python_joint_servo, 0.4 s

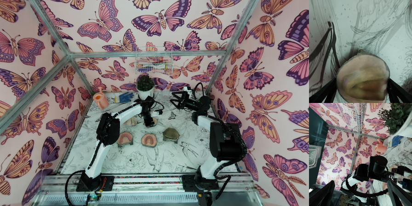R joints -2 102 55 63 -68 92, 423 -165 278, 40 91 11, 24 1 -97, 95. L joints -35 138 116 -57 9 41, 401 -14 24, 5 -25 -97, -97 -24 1, 88. Camera -49 -48 798, 64 0 -77, -1 -100 -1
right.servo_j([-0.033, 1.777, 0.961, 1.102, -1.180, 1.612])
right.gripper.move(0.095)
left.servo_j([-0.615, 2.405, 2.022, -0.999, 0.164, 0.709])
left.gripper.move(0.088)

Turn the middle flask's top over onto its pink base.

right.servo_j([-0.019, 1.752, 0.908, 1.128, -1.157, 1.580])
left.servo_j([-0.571, 2.348, 2.104, -1.085, 0.311, 0.686])
left.gripper.move(0.060)
